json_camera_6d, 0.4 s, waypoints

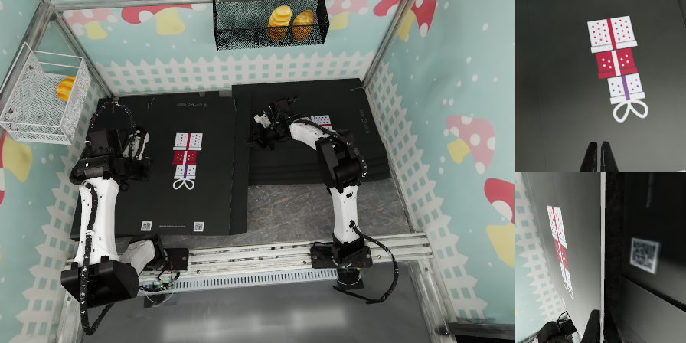R -37 -105 1049, -82 27 50, 57 38 73, 2. L -342 -17 865, 11 -7 99, 98 19 -9, 0. Camera 965, 1 -46 -89
{"right": {"position": [-0.037, -0.105, 1.049], "rotation": [-0.002, -0.885, 0.466, 0.567, 0.383, 0.729], "gripper": 0.002}, "left": {"position": [-0.342, -0.017, 0.865], "rotation": [0.186, -0.979, -0.087, 0.977, 0.193, -0.091], "gripper": 0.000}}

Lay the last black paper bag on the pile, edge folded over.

{"right": {"position": [0.033, -0.087, 1.019], "rotation": [0.184, -0.856, 0.483, 0.678, 0.467, 0.568], "gripper": 0.000}, "left": {"position": [-0.342, -0.017, 0.866], "rotation": [0.183, -0.979, -0.094, 0.977, 0.191, -0.093], "gripper": 0.000}}
